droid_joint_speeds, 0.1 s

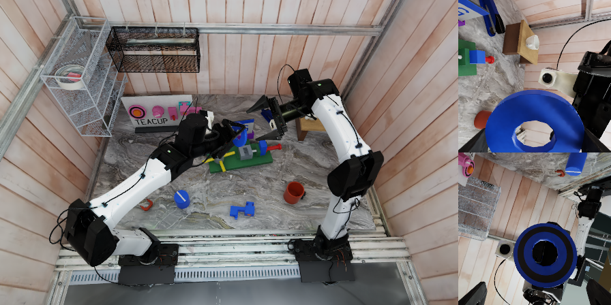R joints 16 108 116 -81 -66 87, 321 -58 325, -14 91 -39, -91 -27 -31, 93. L joints -39 74 64 -10 16 -75, 297 2 301, 52 -78 -35, 6 -38 93, 80. Camera -180 50 950, 54 -3 -84, -3 -100 2

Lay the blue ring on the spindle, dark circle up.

[-0.01, 0.02, 0.02, -0.03, -0.01, -0.02, 0.00, -0.03, 0.00, -0.01, 0.00, -0.07, -0.03, 0.27]
